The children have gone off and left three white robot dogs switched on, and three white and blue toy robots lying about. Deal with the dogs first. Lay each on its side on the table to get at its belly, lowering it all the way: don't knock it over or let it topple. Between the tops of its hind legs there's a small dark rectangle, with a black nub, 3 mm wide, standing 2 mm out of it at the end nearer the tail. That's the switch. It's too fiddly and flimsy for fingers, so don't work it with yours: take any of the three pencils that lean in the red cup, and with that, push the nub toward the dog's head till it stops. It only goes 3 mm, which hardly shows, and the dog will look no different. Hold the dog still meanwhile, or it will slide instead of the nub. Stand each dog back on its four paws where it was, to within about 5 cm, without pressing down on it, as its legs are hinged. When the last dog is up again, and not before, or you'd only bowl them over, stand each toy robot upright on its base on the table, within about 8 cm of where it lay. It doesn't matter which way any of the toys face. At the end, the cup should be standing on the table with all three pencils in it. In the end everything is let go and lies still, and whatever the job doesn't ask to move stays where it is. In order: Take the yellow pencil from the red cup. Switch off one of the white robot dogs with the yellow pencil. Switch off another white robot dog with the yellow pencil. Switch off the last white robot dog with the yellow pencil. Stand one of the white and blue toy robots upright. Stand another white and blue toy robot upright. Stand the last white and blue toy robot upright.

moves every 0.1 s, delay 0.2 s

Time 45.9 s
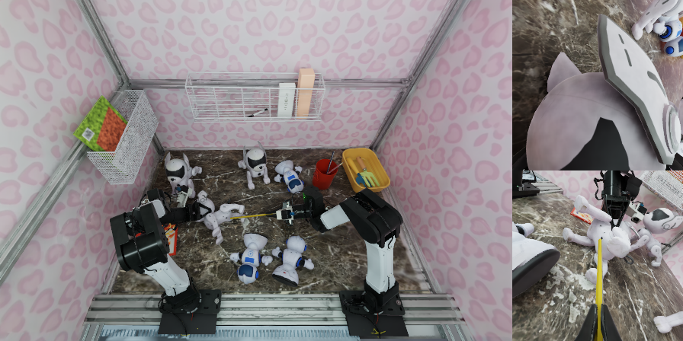C552 R509703349402519501491452587006 L443710357565564541574435485091

L501504494495499500490
R499499501 L501504494495498500490
R497499502 L501504494495498500490
R496499503 L501504494495498500490
R495500503 L501505494495499500490
R495501502 L501504494495499500490
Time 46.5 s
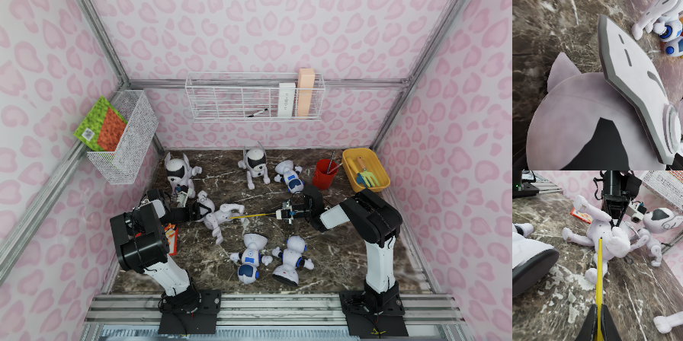C552 R508703350402519501491451587006 L443710357565564541574435485091

R495501502 L501504494495498500490
R497501501 L501504494495498500490
R498500501 L501504494495499500490
L501504494495499500490
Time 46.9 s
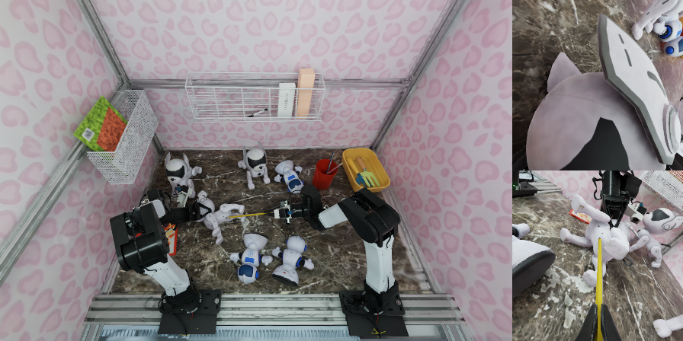C552 R507703351402519500491451587006 L443710357565564541574435485091

L501504494495498500490
L501504494495498500490
L501504494495499500490
L501504494495499500490
L501504494495498500490
R499500501 L501504494495498500490
R497500501 L501504494495498500490
R495500501 L501504494495498500490
R495501501 L501504494495498500490
R493501501 L501504494495499500490
